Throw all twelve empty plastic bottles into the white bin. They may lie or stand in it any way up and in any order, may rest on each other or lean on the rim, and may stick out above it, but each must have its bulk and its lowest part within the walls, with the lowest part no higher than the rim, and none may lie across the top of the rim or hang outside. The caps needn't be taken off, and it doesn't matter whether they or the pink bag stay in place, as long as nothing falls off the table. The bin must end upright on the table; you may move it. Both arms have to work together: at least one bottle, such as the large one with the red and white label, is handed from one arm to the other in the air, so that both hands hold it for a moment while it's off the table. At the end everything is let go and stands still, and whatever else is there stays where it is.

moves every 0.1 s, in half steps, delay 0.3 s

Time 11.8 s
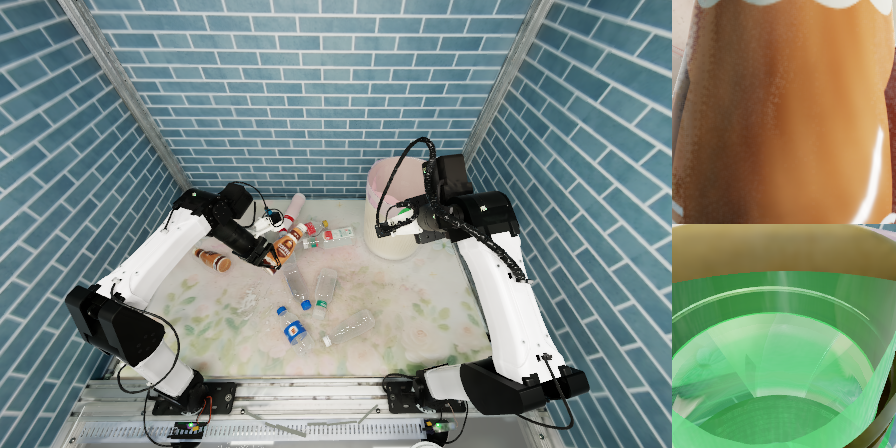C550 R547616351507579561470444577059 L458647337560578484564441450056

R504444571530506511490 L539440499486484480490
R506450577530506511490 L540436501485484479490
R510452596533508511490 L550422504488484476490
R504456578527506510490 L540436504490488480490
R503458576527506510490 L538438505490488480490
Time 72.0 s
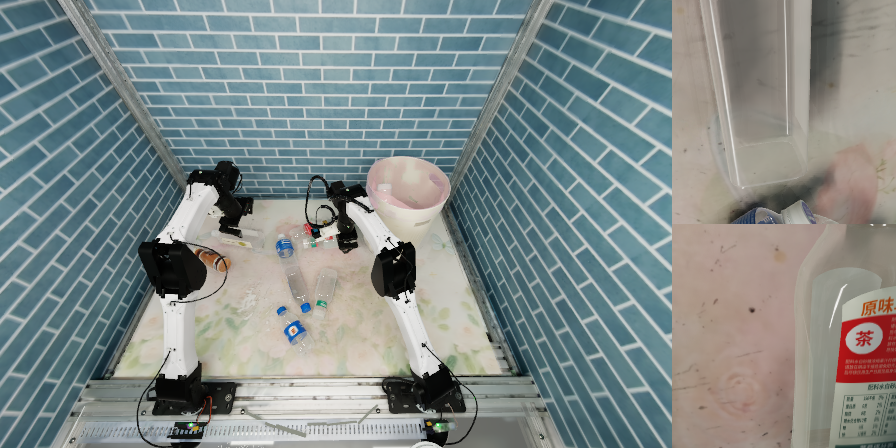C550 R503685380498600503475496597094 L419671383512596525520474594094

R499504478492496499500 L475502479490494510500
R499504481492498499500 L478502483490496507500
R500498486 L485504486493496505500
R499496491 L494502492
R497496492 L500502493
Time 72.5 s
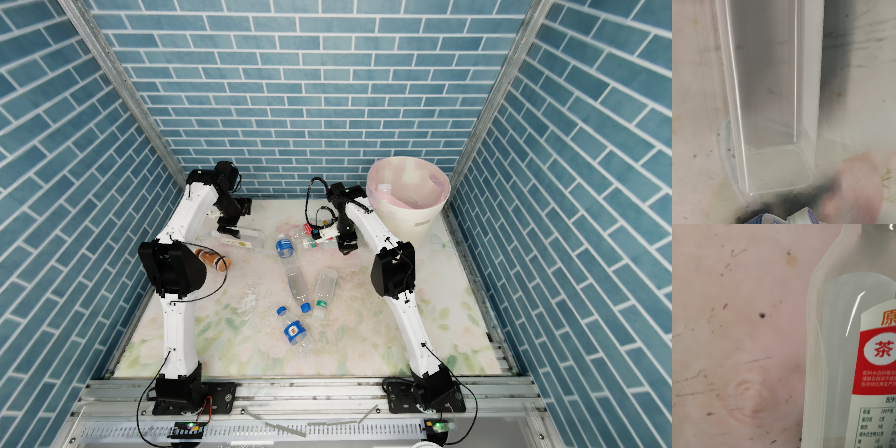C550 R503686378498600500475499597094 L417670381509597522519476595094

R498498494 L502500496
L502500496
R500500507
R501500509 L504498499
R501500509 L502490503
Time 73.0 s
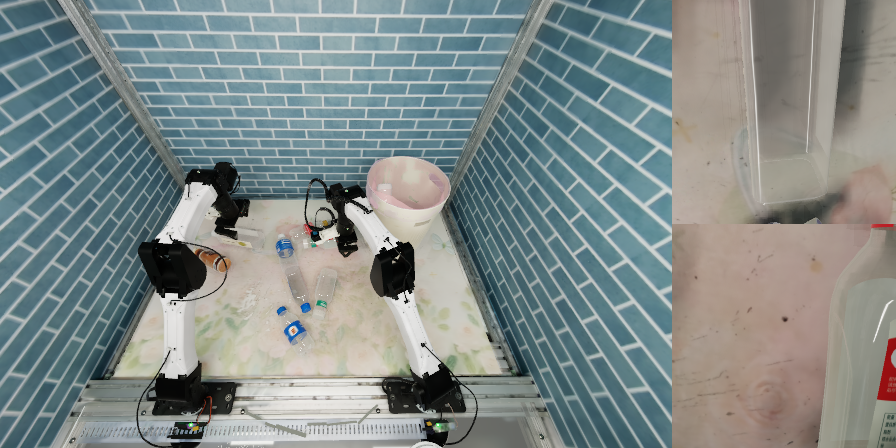C550 R503686376498600497474502597094 L416671381507598521518479596094

R501500509 L503490505
R502502506 L503490505
R503504505 L503490505
R503506505 L502490503
R503504505 L501490502
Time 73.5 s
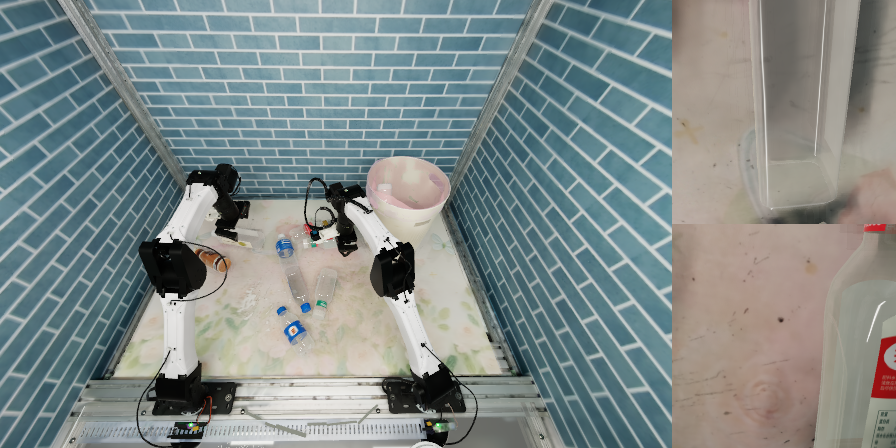C550 R503685376498600498474501597094 L416672380507598519518480596094

R502502503 L501490502
R502502503 L501490502
L503492500
L503494500
L501494502
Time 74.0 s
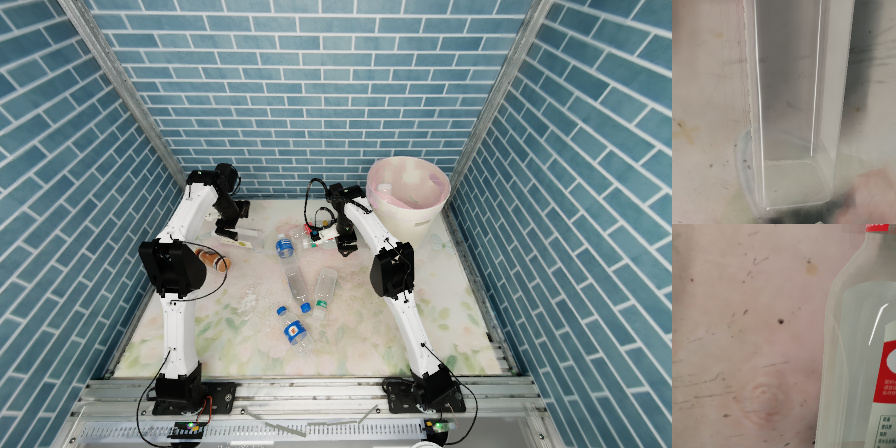C550 R503686376498600498474501597094 L416672380507598520518479596094

hold
hold
hold
R491494509507500503500 L503520505500502500495
R482488520513502505500 L504542509499504498495
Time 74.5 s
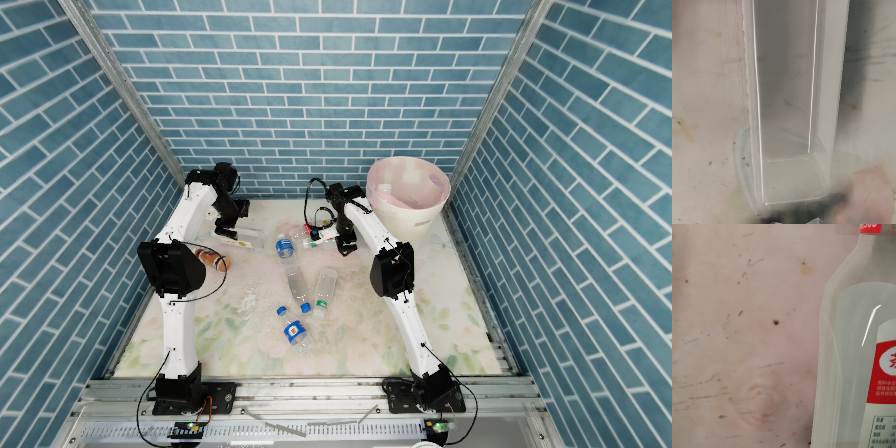C550 R503686377498600499474501597094 L416671380507598521518478596094

R469488536523504508500 L505572514
R459490546528506512500 L506588518497506500500
R455490547531506512500 L506582523500506500500
R457504543525506511500 L505572524503506500500
R463516534519504509500 L504574519
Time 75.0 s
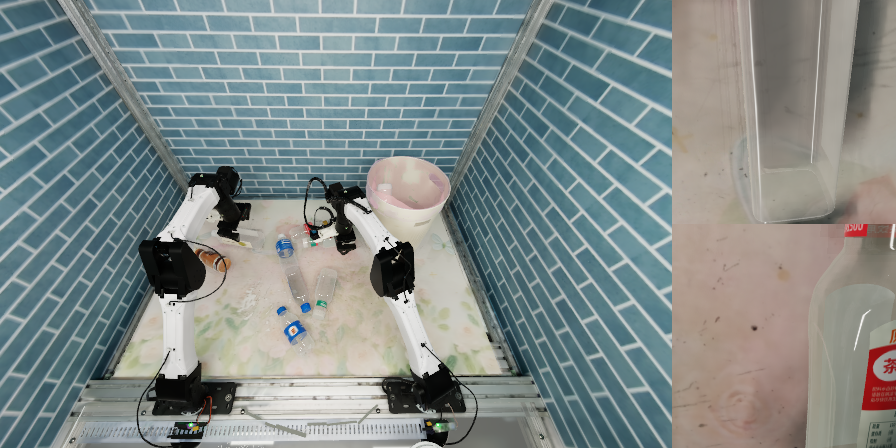C550 R501687381496600505475494597094 L416678381507598519518480596090

R469524525513504508500 L504576512
R472530513506502505500 L504570509
R476532500 L505566507497506500500
R480534490 L504566502496506501500
R482540486493500500500 L504564499493506500500
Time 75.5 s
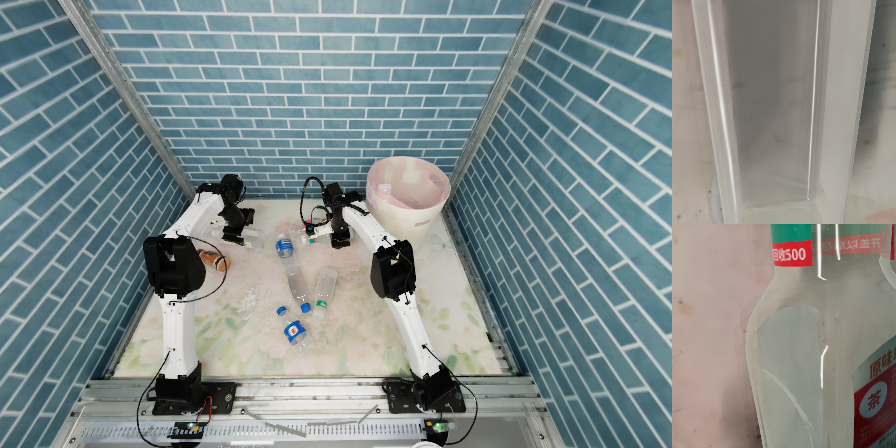C550 R496688389491598519478480595094 L416685384508597522518477596090

R485544486493500500500 L503556500494504502500
R486548483492500499500 L504558499493504500500
R489550478488500496500 L505564497491504501500
R489542478488500496500 L504564492488504501500
R488526486493500500500 L503562490488504501500
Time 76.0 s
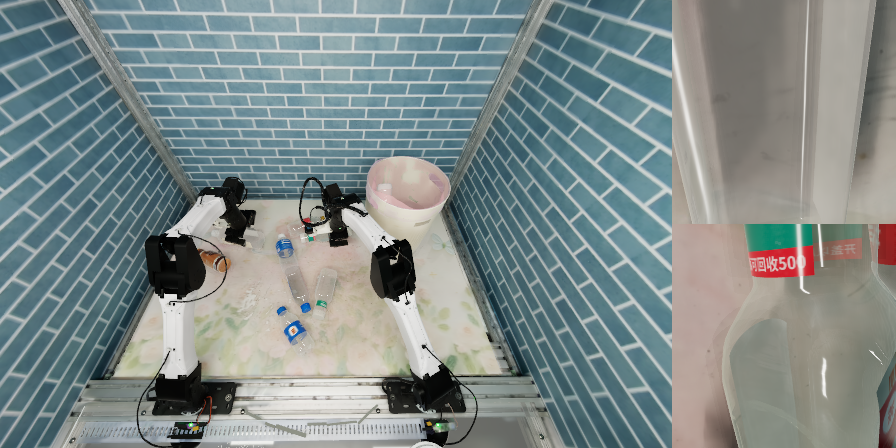C550 R495691392489597523478475594095 L416689386508597525518474595090

R489512491 L503558490488504501500
R489504491 L504554488488504501500
R487504492 L504552488488504501500
R488500494 L504554488488504501500
R488496496 L504548488488504501500
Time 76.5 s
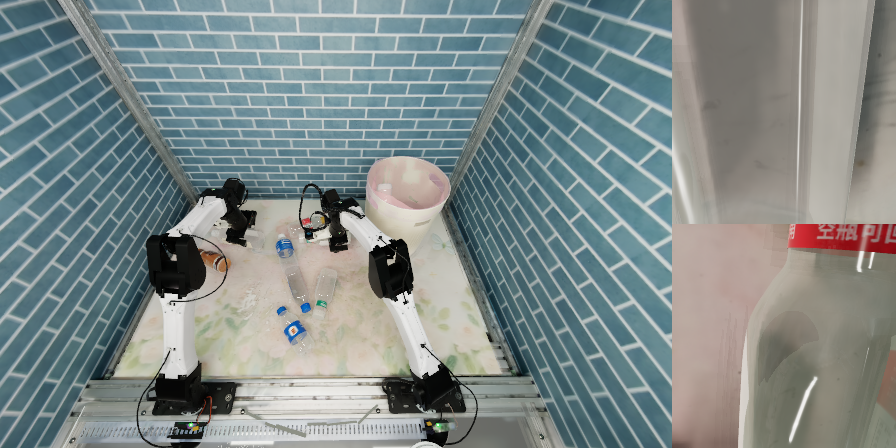C550 R495696389491598518477481595095 L416690387508596525518474595090

R489496498 L503530493493504500500
R492496499 L502508499
R496496501 L500494500
L501492502
L500492500
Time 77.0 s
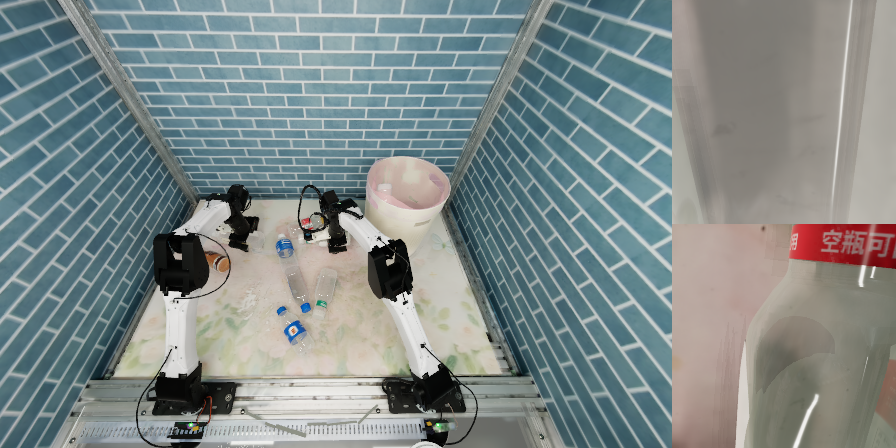C550 R494697388491598517478481596095 L417697385508598520520479596090

L500492500
L500492500
L500492500
L500494500
L500494500
L500494500
L500494500
L498492501
L500492503
L500492503
L500492503
L500492503
L500492503
L500492503
R501498502500500500460 L500492503503500500460
R501498502500500500460 L500492503503500500460
R500500500500500500463 L498494501501500502463
R503502498499500498478 L500498500500500500478
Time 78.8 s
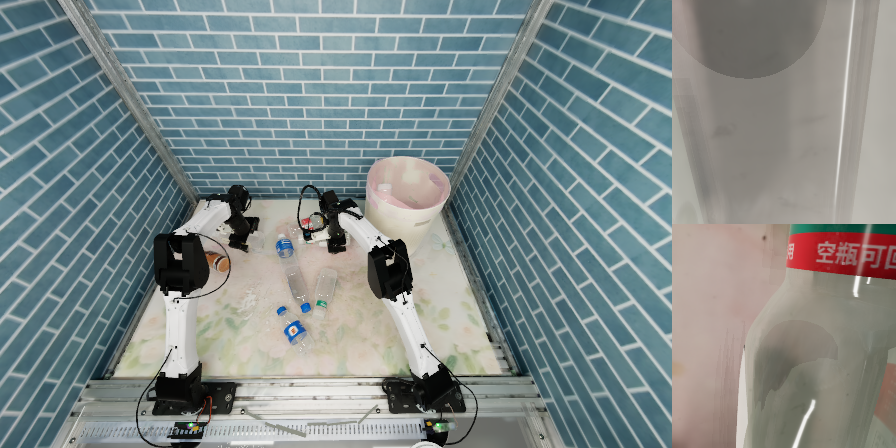C550 R493697388490598517478481596077 L417697385508598519520479596071

R503504498499500498480 L500500500500500500479
R503504498499500498481 L500500500500500500479
R503504498499500498481
R503502498
R503504498
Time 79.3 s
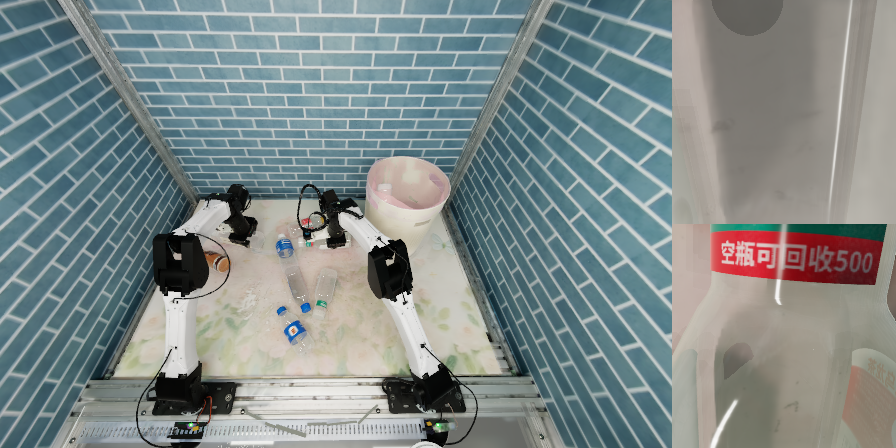C550 R493696388490598517478481596059 L417697385508598520520479596056

R502504499
R502502499
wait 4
R501502484492500496490 L502476503
R501502467487500492490 L505450504502502499490
R496472439481496491490 L524414500507508490490
R489446412477492489490 L542396490510516483490
R479406409488488494490 L563398475514524475490
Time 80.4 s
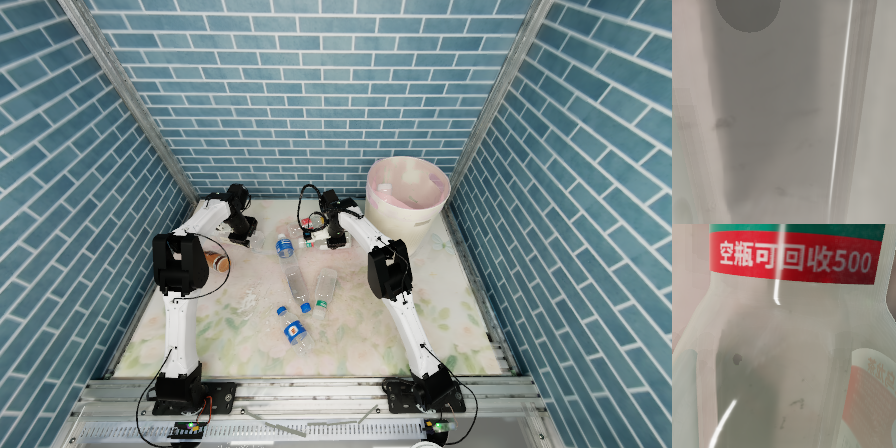C550 R494695388491598516478482596059 L417693386508597521520478595056

R475370420498486501490 L576402473521530471490
R480354438510488507490 L574426472521530471490
R486358453515490511490 L568454478517528473490
R489376461516490513490 L561472489517524476490
R492426469509492509490 L543492499512518482490
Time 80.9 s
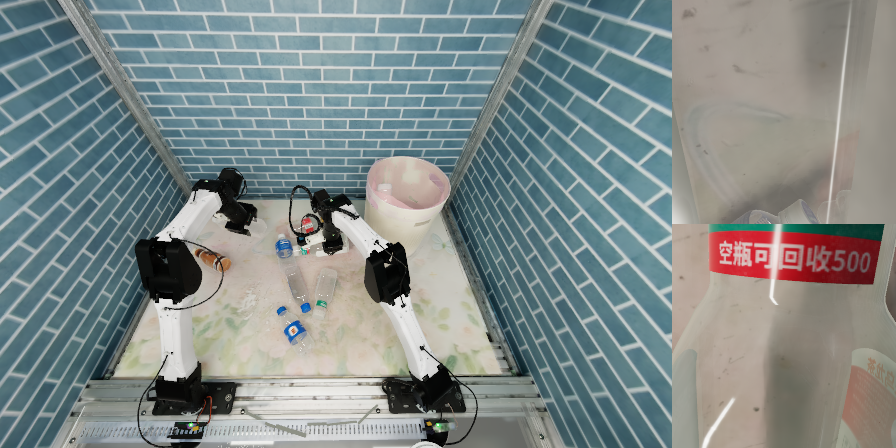C550 R490683374494599509470490595059 L426673382524592530528464589056

R492434469509490509490 L544488496514518482490
R490428468513488511490 L547478494519520482490
R489408464516486513490 L553470485521522478490
R487384468524486517490 L559460483524524475490
R486376473528486522490 L560460484527524476490
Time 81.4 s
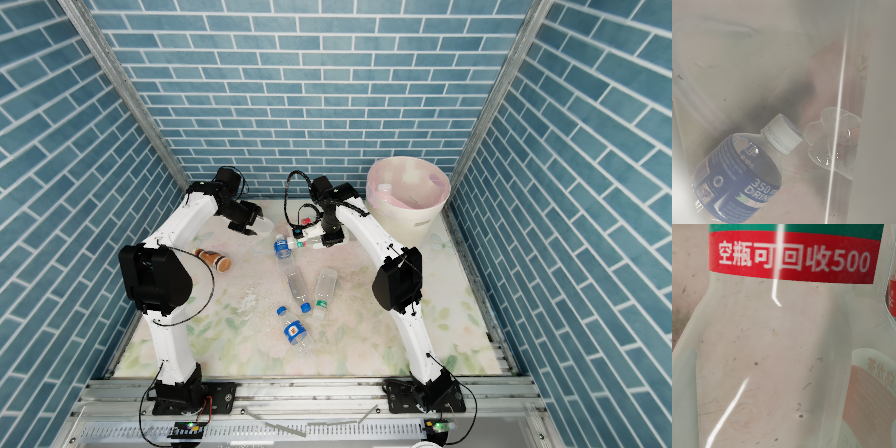C550 R489668370489598516467481593059 L433669379536587533532455583056

R489384474527486520490 L559462483527524476490
R491390477528486519490 L558464481524524475490
R492394479528486519490 L558462481526524474490
R495394479530486518490 L558462478526524474490
R494418485523488515490 L543472489520520481490
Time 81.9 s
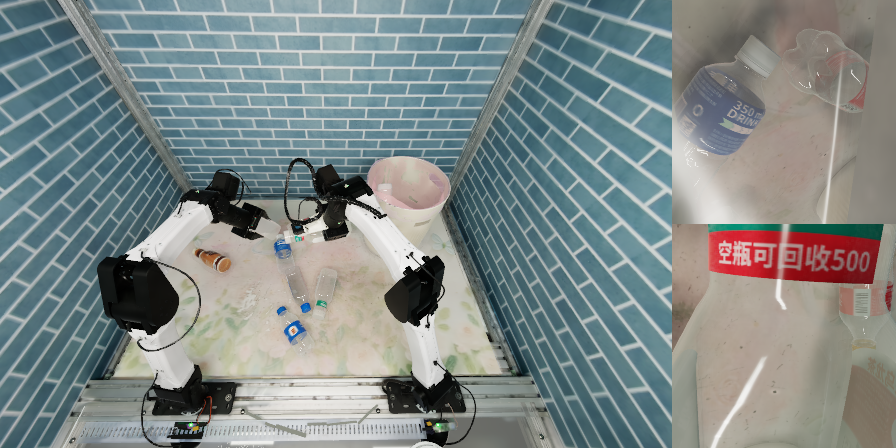C550 R489649365480594527463467587059 L442662373551578537535442574056

R498418487523490515490 L545468488520520481490
R503414490526490516490 L547466484522520479490
R510402490529490516490 L552462470523524477490
R529376496538492519490 L564444455526528471490
R547358504544496520490 L572428449532532465490
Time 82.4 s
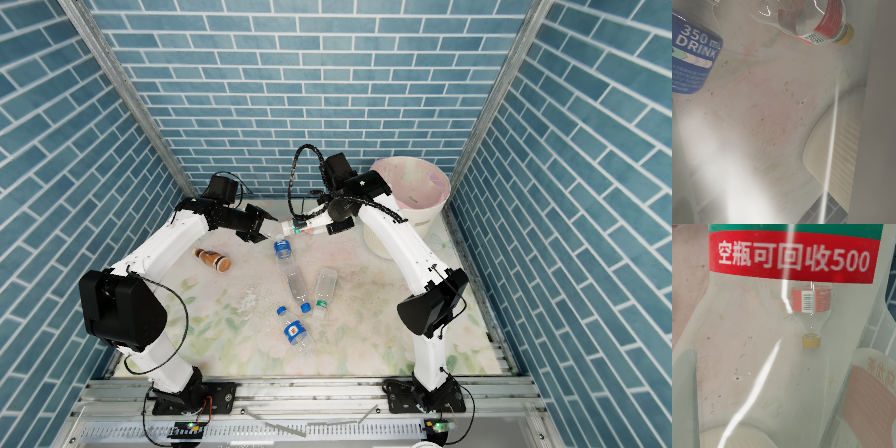C550 R490634363472588539461453579058 L450656367564567538535430562056

R572360525547504518490 L574420442532534462490
R587368539548508515490 L575414439533536460490
R584396548541510513490 L567420450529534462490
R578418550534512510490 L557428457523530464490
R568432547529512509490 L552436463521528468490
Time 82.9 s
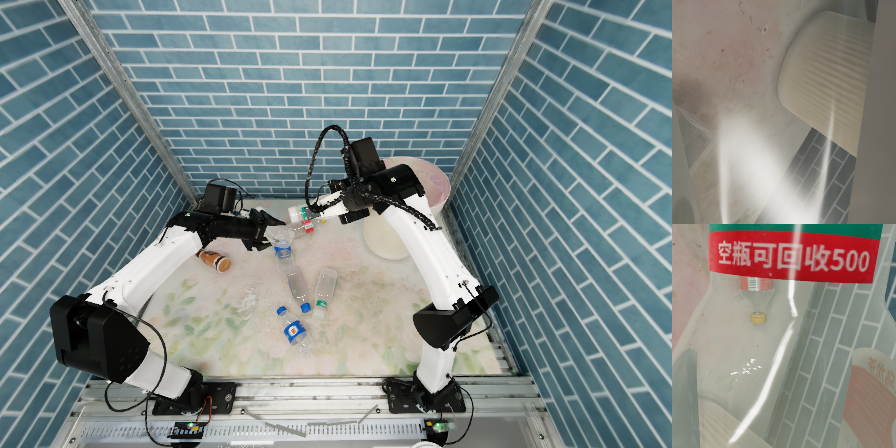C550 R501615364467576556465436568058 L462645356580549534532417545056

R567440546526512509490 L549440465518526470490
R571446548526512509490 L546440465518526470490
R572456549522514507490 L545438463518526470490
R572466549519514506490 L542438465518528470490
R571476548516514506490 L541438468520528469490
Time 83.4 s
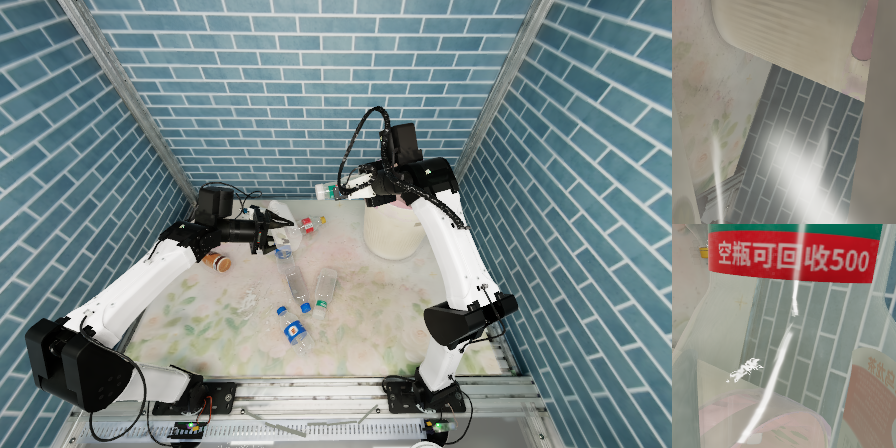C550 R518609375473570567473428564058 L472634347592531525523408531056

R570484551515514507490 L540438469520528469490
R572494552512516506490 L537442469519528472490
R573504554508516504490 L534442471522530472490
R570512553508514504490 L532442472522528472490
R546508541508508504490 L523458481518522480490
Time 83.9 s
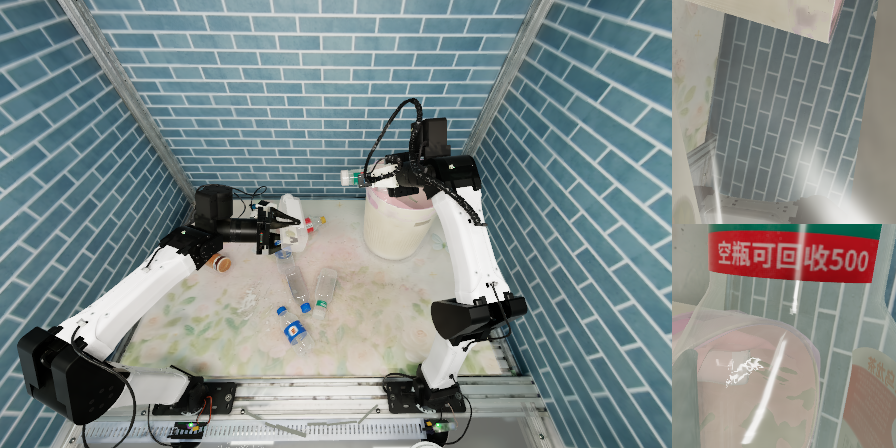C550 R535607383482566573483425564058 L479624342598515514512403521056

R540500533510508503490 L520468483516522481490
R535498529510506503490 L518476487516520484490
R538502529508506504490 L517478490516520484490
R539506531505506504490 L519486492512518486490
R533508528505506504490 L515494497510516490490
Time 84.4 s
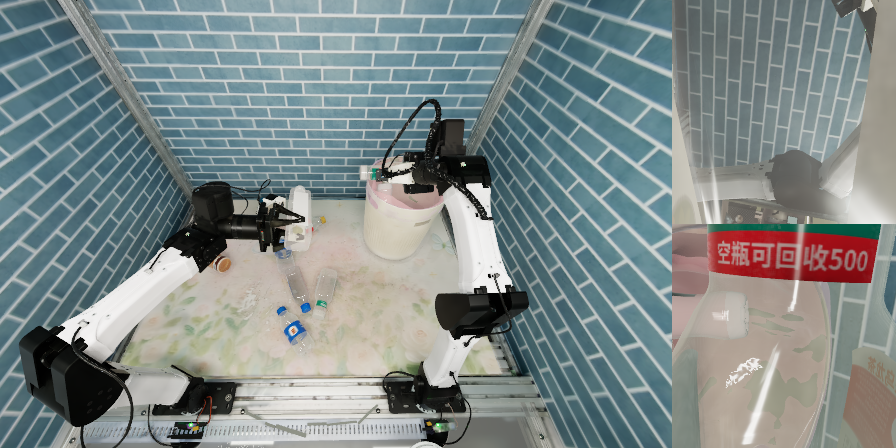C550 R546610388488566574488425565058 L483616338600504504504401513056

R523504525507504503490 L516504501509512491490
R517494520510502503490 L513508505505512494490
R517492517510502503490 L513510505505510494490
R517496517507502503490 L512510506505510494490
R517496517507502503490 L512510506505510494490
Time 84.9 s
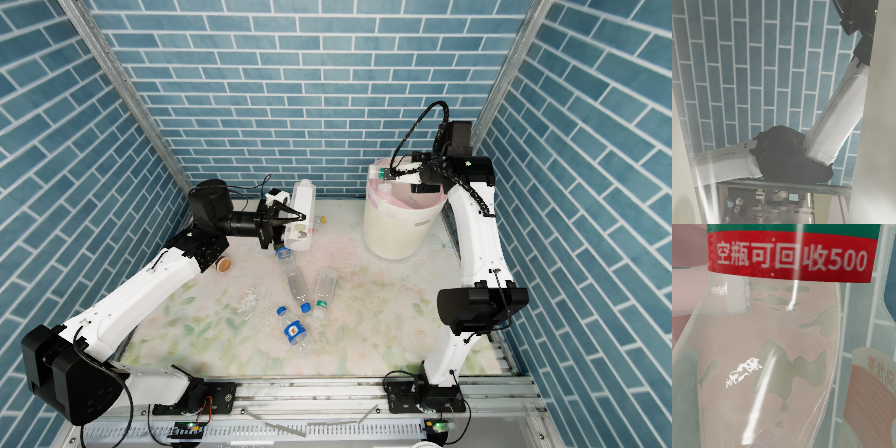C550 R552613391491567573492426567058 L485611336600498496498400506056

R516496518507502503490 L512512506507510495490
R513496518507502503490 L510516507505508497490
R506492515508500501490 L510518507503506498490
R503488515510500503490 L509516509
R502488513510500503490 L509518509
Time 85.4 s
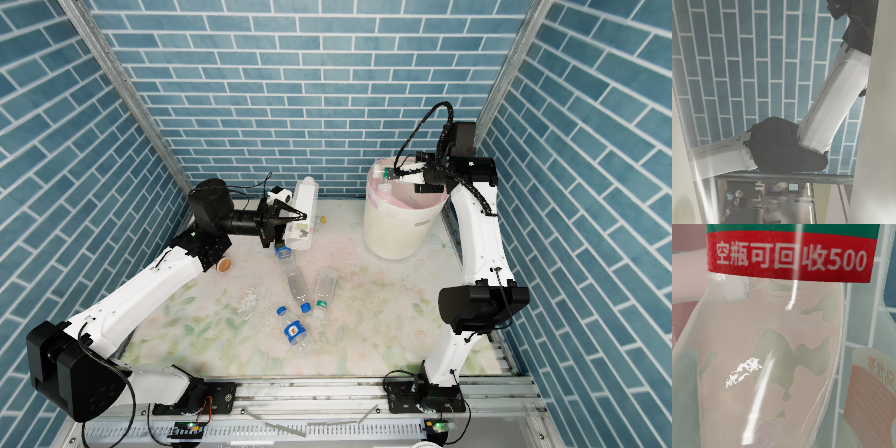C550 R556614392493568573494426567058 L486610335600495492496400504056

R502488513510500503490 L507518510
R502490513508500501490 L507518510
R503490510507500503490 L505510507
R502490506506500501490
R500494503 L499496498
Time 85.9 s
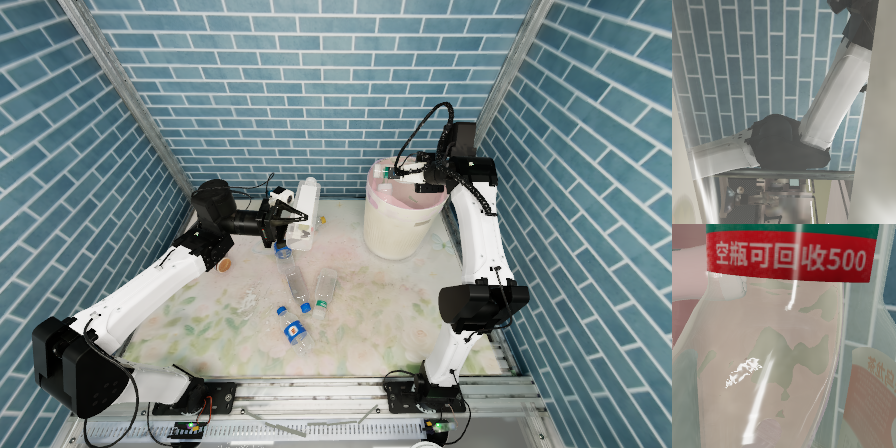C550 R556614393493567574494425566058 L487612336599495491495400504056

hold
hold
hold
hold
hold
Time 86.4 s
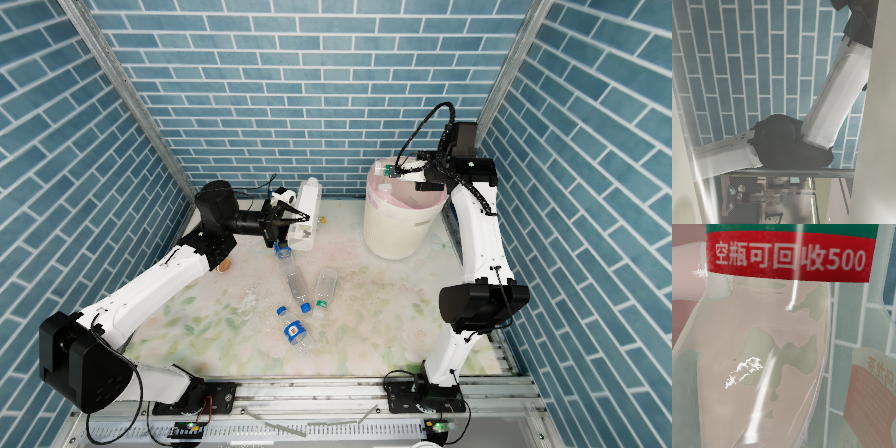C550 R556613395492565576494424564058 L487612336599494490495400502056

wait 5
R509498496498506501490
R518498494498512501490
R523498494496514501490
R527500493494518499490
R531498492496518498490
R534498496496520498490
R532500497496518498490
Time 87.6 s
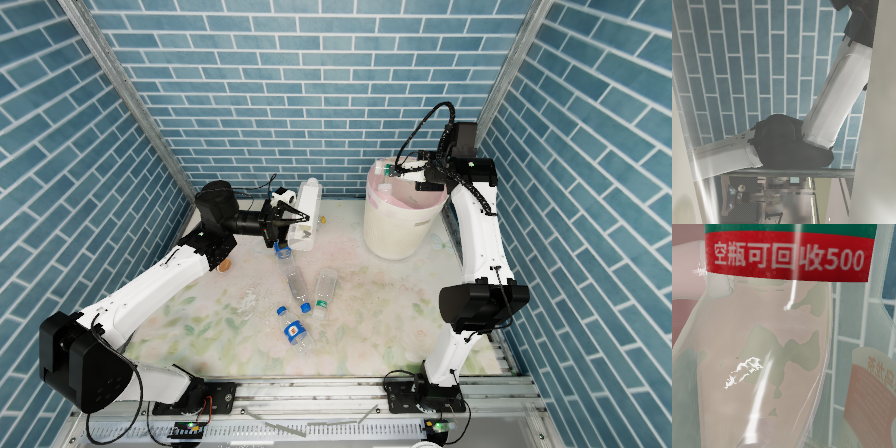C550 R557613394494565575497424565058 L487612336599494490495400503056

R525498497496514498490
R520500500498510497490
R516504501498508497490
R515506504498506497490
R512508504496506498490
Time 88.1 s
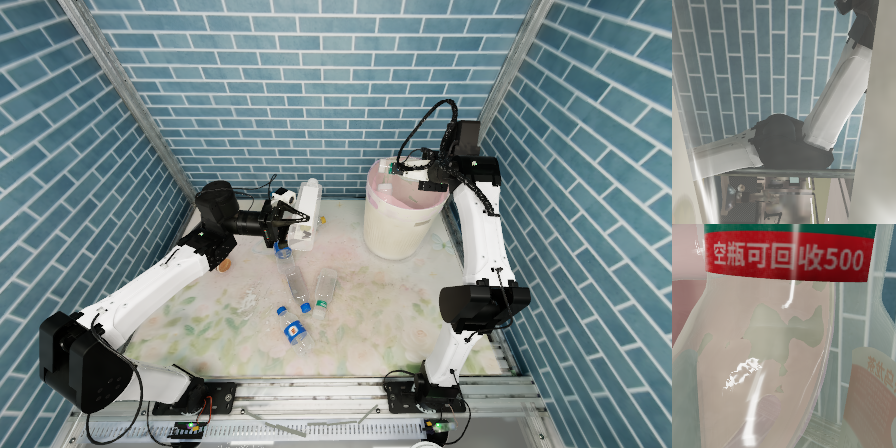C550 R560612393499566575502425566058 L487612336599495490495400503056

R512506504496506498490
R511506505
R508506504
R504506502
hold
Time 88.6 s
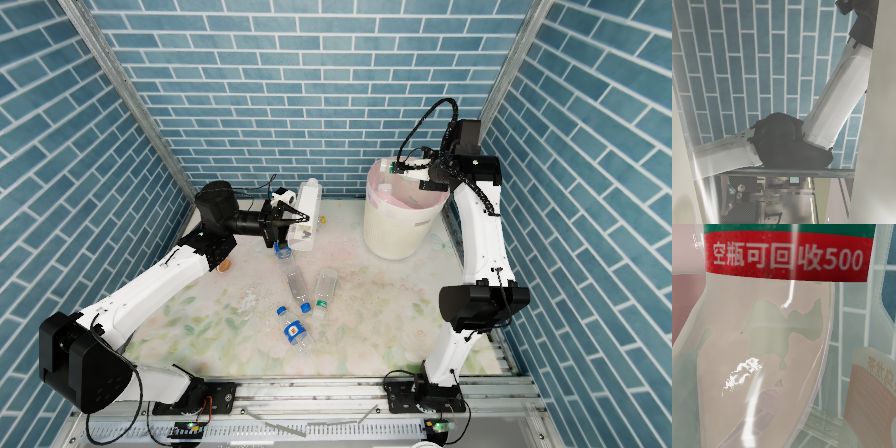C550 R561612394501567574504426567058 L487612336599495490495400503056

hold
hold
hold
hold
hold
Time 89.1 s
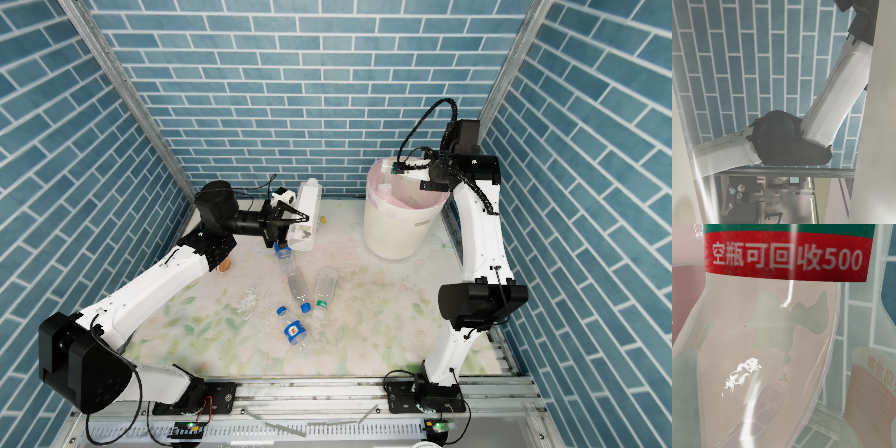C550 R562613394502568574504426568058 L487612336599494490495400503056

R500500500500500500538
R500500500500500500538
R500500500500500500527
hold
hold
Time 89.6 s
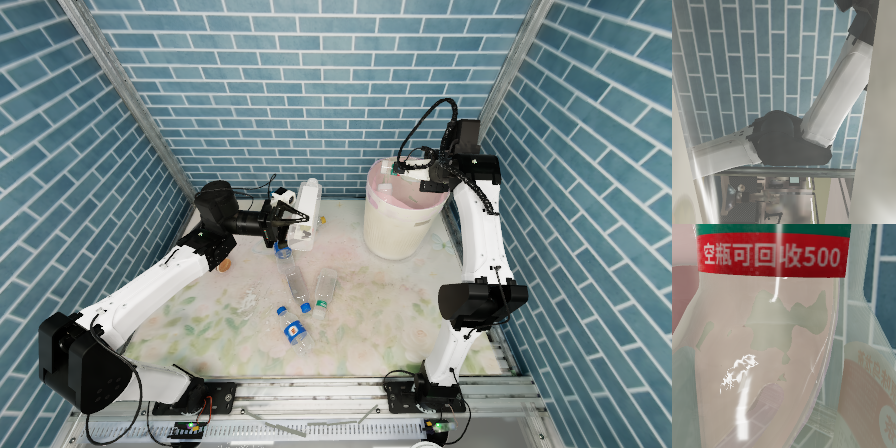C550 R562613394502568574504426567081 L487612336599494490495400503056

hold
hold
R484492494506492501500
R467482489511484505500
R442472477516474508500
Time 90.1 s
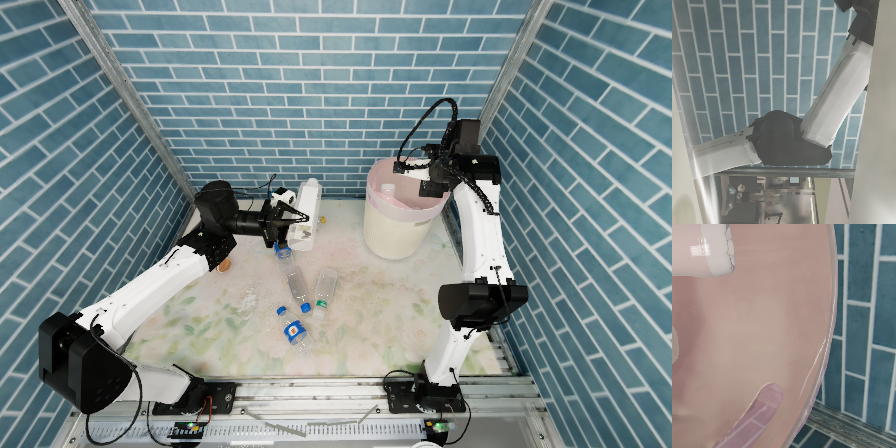C550 R562613394502567574504426567094 L487612336599494490495400503056

R422448462524464510500
R426438465526466509500
R415436463529460509500
R409444462530456511500
R421464465521462509500
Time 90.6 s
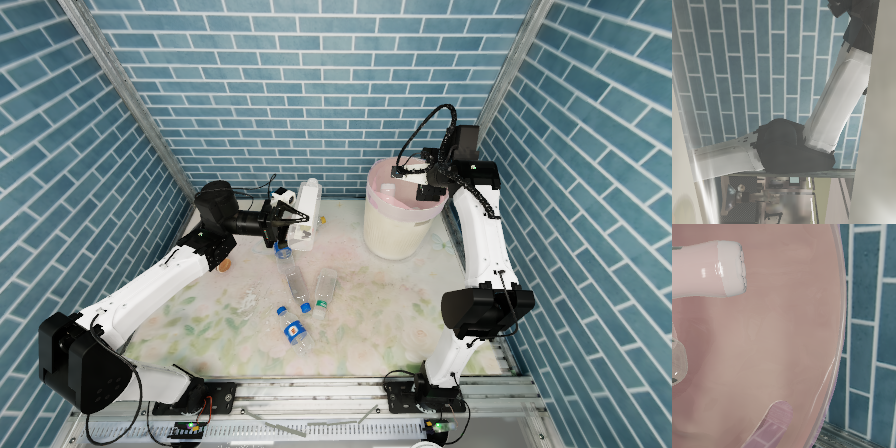C550 R556612390493564576501424565094 L487612336599494490495400503056

R415464460524460510500
R409458455527456510500
R420466456523462508500
R416462452526458509500
R411466448527456510500
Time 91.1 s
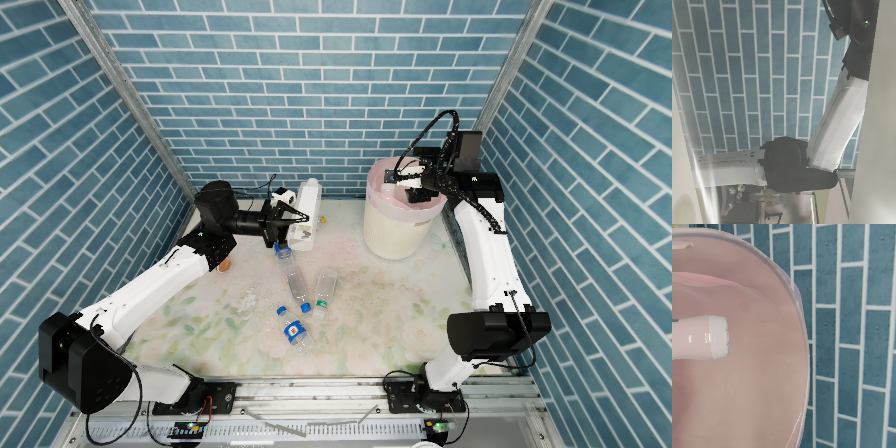C550 R544607384474555579495417556094 L487612336599494490495400503056

R425478453523462508500
R420478449524458510500
R416478447526454513500
R411486443530448515500
R409484442533444516500
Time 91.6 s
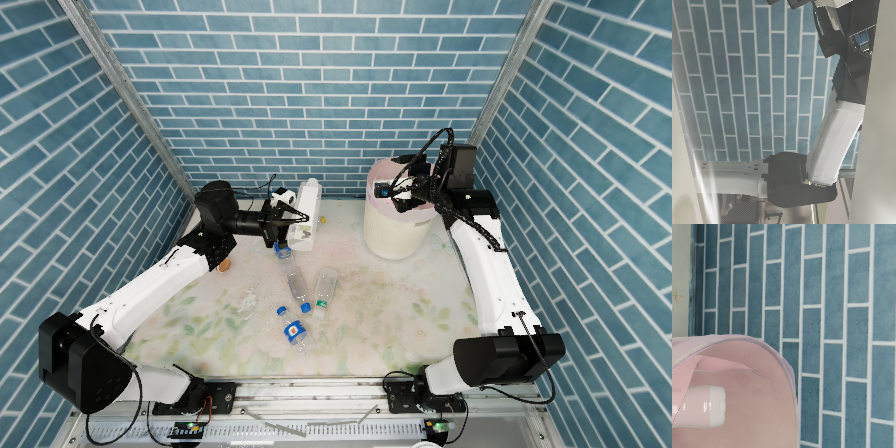C550 R533605376457546578491412547094 L487612336599494490495400503056

R418480448537446518500
R422478450539446517500
R426478447540446515500
R429476445542444514500
R427476439540444515500
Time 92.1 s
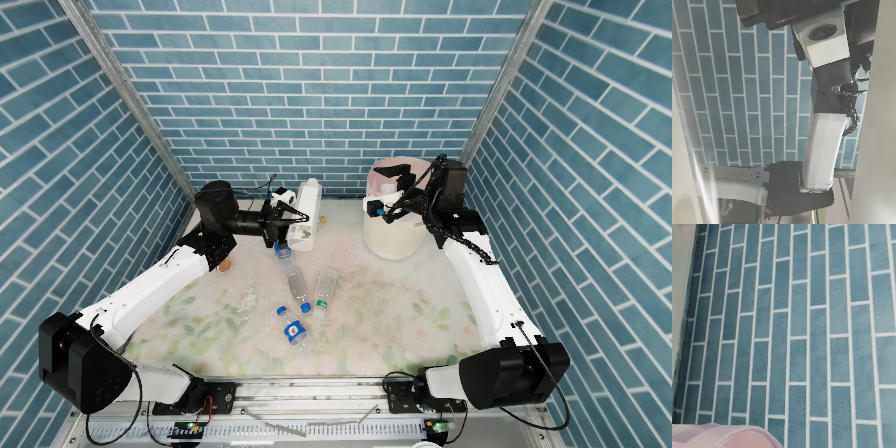C550 R520608368432531567489406532094 L487612336599494490495400503056

R424478434538442512500
R416482427531442510500
R409490425526442509500
R431502441516454506500
R430510447508460504500
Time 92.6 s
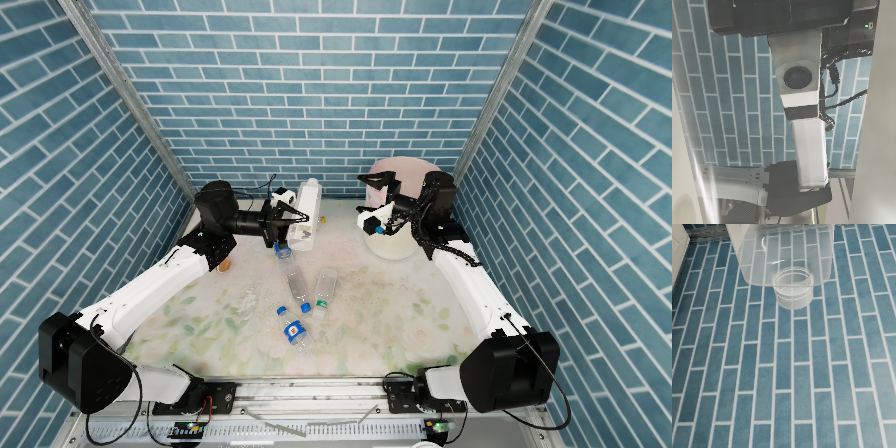C550 R510607361415514550490401512094 L487612336599494490495400503056

R427510449504464502500
R415510445504462502500
R418510453503468500500
R431504465503476500500
R441494473504484502500
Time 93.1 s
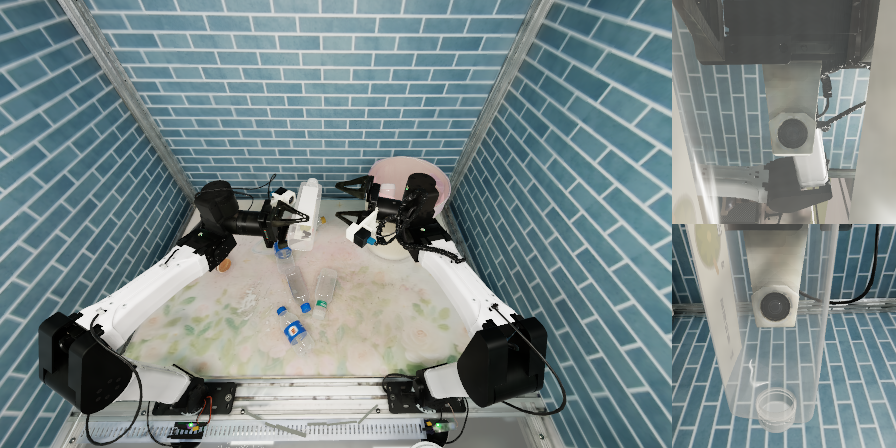C550 R497607351404508527492400500094 L487612336599494490495400503056

R452488478504488502500
R460490482504490502500
R466494487503494500500
R471496491
R473496493
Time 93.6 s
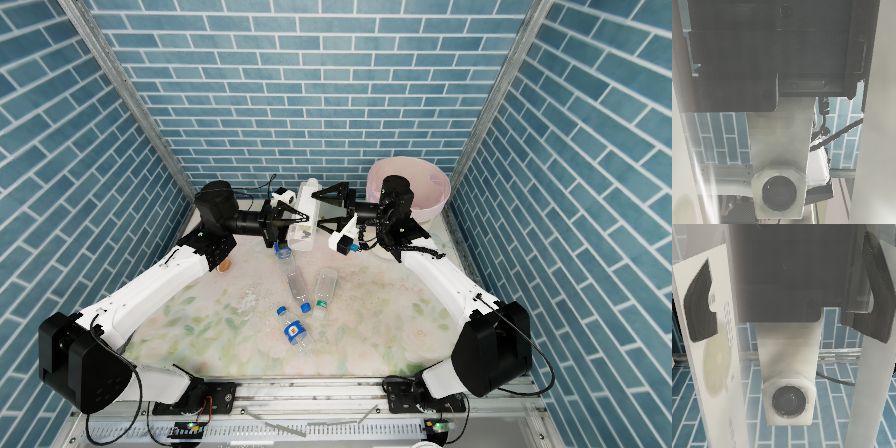C550 R484608345401507513493400499094 L487612336599494490495400503055

R474496494
R475498496
R475498496
R480498497
R488496496
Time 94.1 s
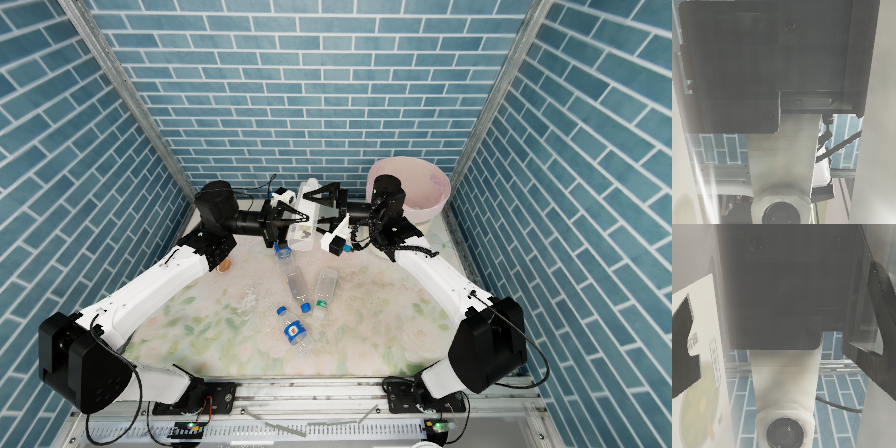C550 R480608344401507511493400499094 L487612336599494490495400503055

R492496496
R492496496
R492496496
R492496496
R494498495
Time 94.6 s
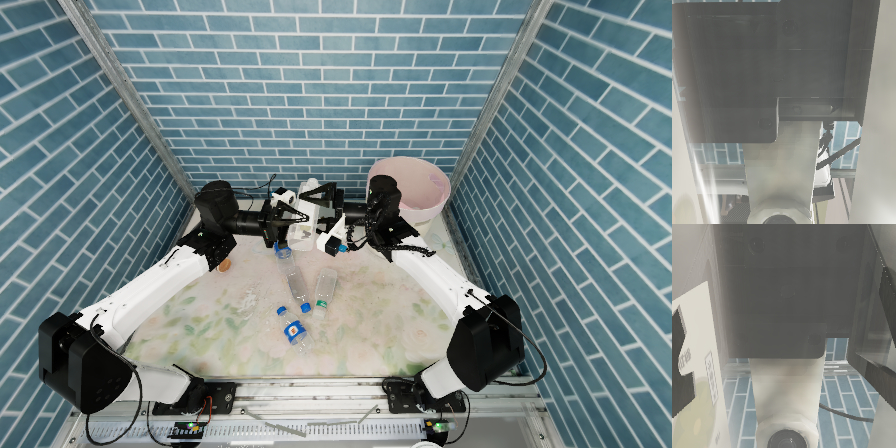C550 R479608345401507512493400499094 L487612336599494490495400503055

R496500498
hold
hold
R499502498500498500460
R499502498500498500460
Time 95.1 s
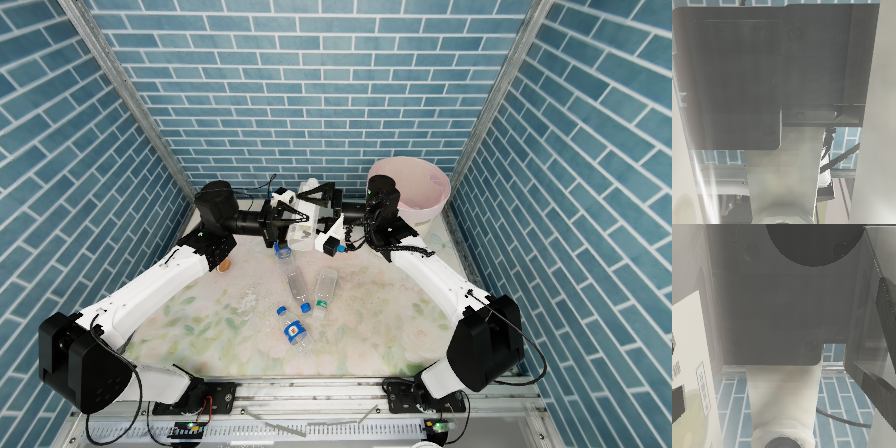C550 R478608344401507512493400498094 L487612336599494490495400503055

R499502498500498500460
R499504498500498500477
R499504498500498500479
R499504498500498500479
R499502498500498500479
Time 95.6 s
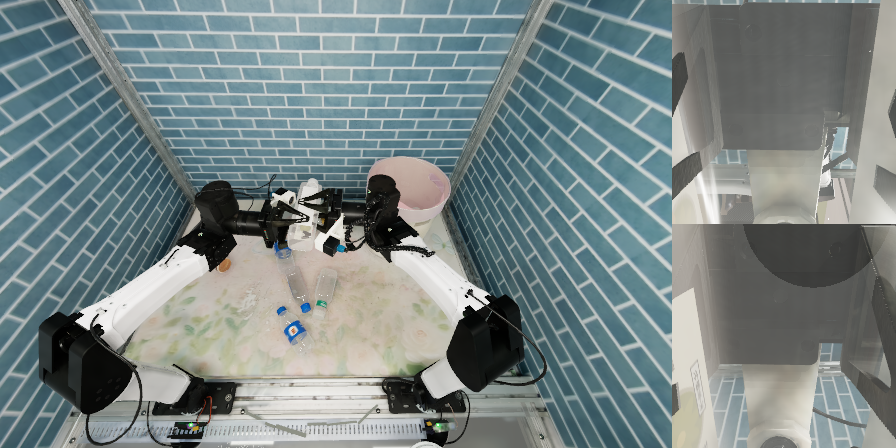C550 R478607344401507512493400498056 L487612336599495490495400503055

R500504500
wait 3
L500498500500500500540
L500498500500500500540
L500498500500500500529
R502494496
R504492495
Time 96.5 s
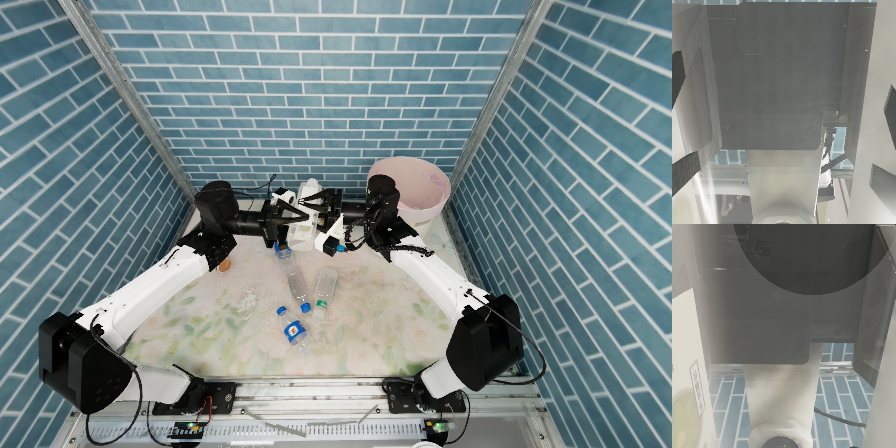C550 R478608345401507512493400498056 L487612336599495490495400503093

R504492495
R504492495
R529492499
R556492502500502500490
R581490506500508500490
R596488510497514500490
R595488509494514499490
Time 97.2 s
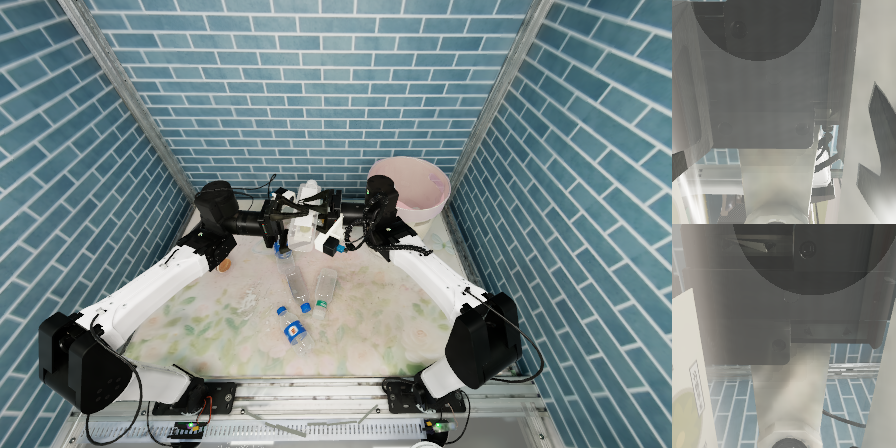C550 R479608345401507511493400498056 L487612336599495490495400503094

R568494503493510497490
R564498514489518495490
R566498524485526496490
R566496527485528496490
R569490539487538495490
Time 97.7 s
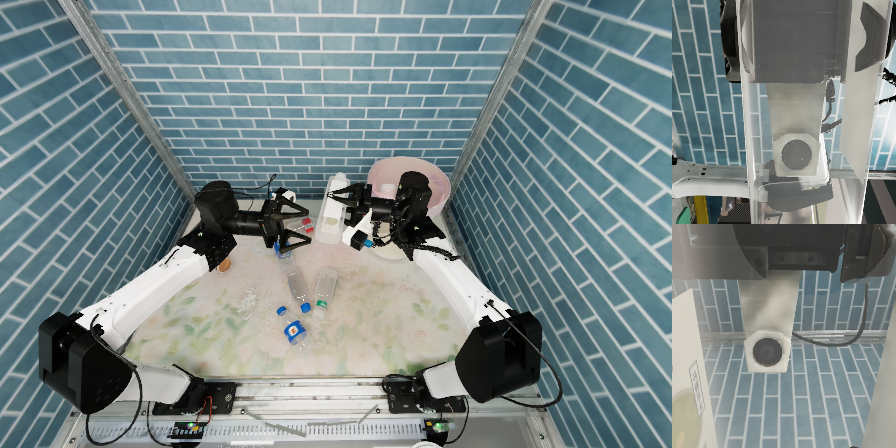C550 R496605349402507521493400499056 L487612336599495490495400503094

R568486547485546493490
R569482556484552492490
R572478559485558489490
R573482558484558487490
R575488557482560486490
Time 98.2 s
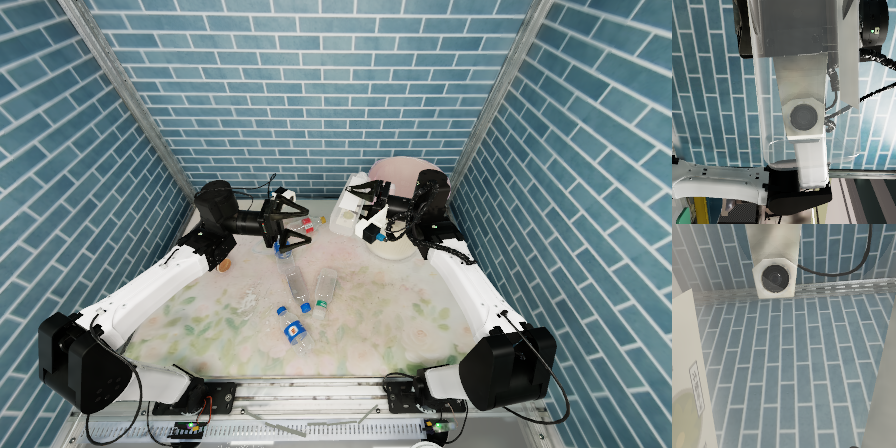C550 R507604356409513539490401509055 L487612336599494490495400503094

R579494556481560484490
R581500558480560482490
R585506560476558480490
R588516568473558480490
R591530575471556479490
